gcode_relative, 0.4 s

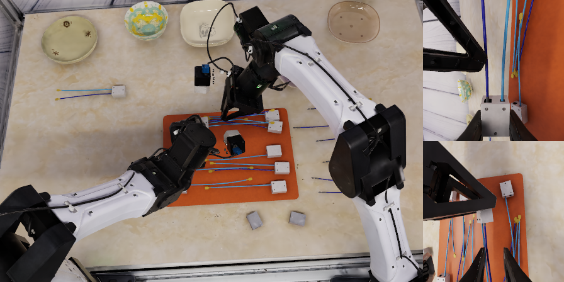R 373 11 106, -21 51 -84, 97 5 -22, 23. L 348 78 88, 82 -13 -56, -57 -5 -82, 24. Camera 6 12 853, 37 4 -93, 1 -100 -4

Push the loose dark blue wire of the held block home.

T1 G91 G1 X-1.4 Y-2.2 Z0.6 A2.6 B0.5 C-0.8 S24.1
T2 G91 G1 X0.2 Y0.0 Z-0.5 A0.1 B0.2 C0.2 S0.0
